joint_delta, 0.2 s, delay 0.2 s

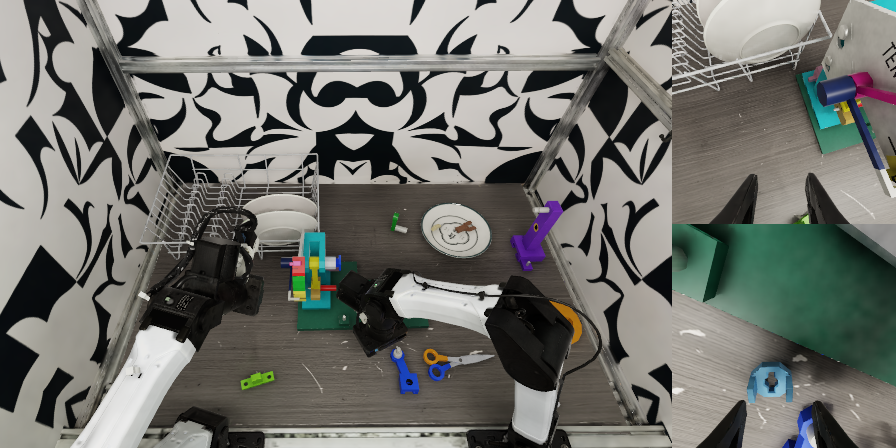R joints 53 110 75 -55 1 25, 209 -35 32, 0 -3 -100, 46 -89 3, 47. L joints -14 55 55 -48 -1 0, 262 233 212, 62 -17 -77, -26 -97 0, 33. Camera -125 73 887, 63 -2 -78, -1 -100 1

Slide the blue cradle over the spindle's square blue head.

R467457547353436518501 L500500500500500500499
